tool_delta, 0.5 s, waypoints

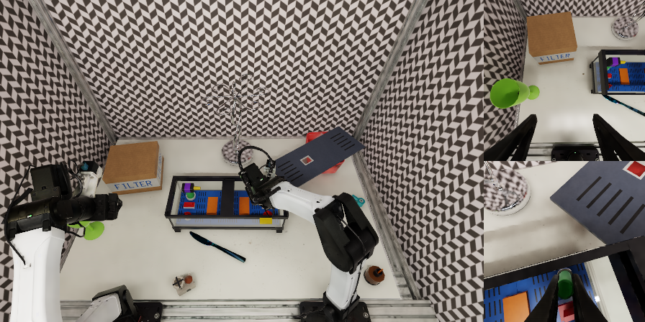R 88 801 504, 17 79 58, 97 -1 -26, 19. L -386 623 354, 0 82 58, 100 0 0, 77. Camera 889, 0 78 63, 100 1 0

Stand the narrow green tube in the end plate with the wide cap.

R497502504502500500514 L500500500500501501499
